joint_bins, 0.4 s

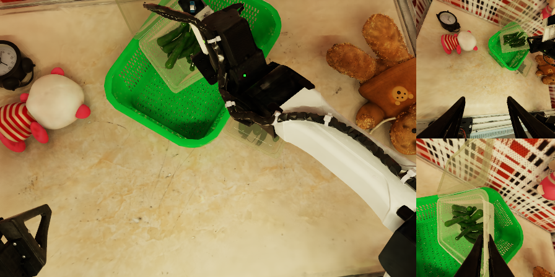R joints 32 115 93 -15 18 -10, 511 -46 182, 81 14 -57, 38 -87 32, 12. L joints -19 51 77 -75 -1 -30, 199 243 299, 63 -19 -76, 9 -95 31, 72. Camera 152 4 749, 27 -3 -96, -12 -99 0

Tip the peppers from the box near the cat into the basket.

148 120 80 205 155 81 21 128 128 128 128 128 128 193
